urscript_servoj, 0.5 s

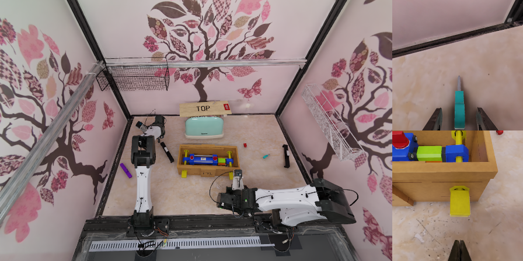R joints 78 76 38 -43 48 78, 165 -120 86, 74 -5 -67, -7 -100 0, 2. L joints -1 144 109 -30 -52 -60, 546 427 26, 28 78 -56, 94 -33 1, 35. Camera -128 71 888, 64 -1 -77, -2 -100 -1
servoj([1.3699, 1.3305, 0.6641, -0.7500, 0.8330, 1.3653]) # right
rq_move(250) # right
servoj([-0.0122, 2.5071, 1.8996, -0.5281, -0.9043, -1.0456]) # left
rq_move(157) # left

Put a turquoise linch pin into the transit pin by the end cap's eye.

rq_move(252) # right
servoj([-0.0080, 2.5156, 1.8779, -0.4911, -0.8868, -1.0172]) # left
rq_move(155) # left
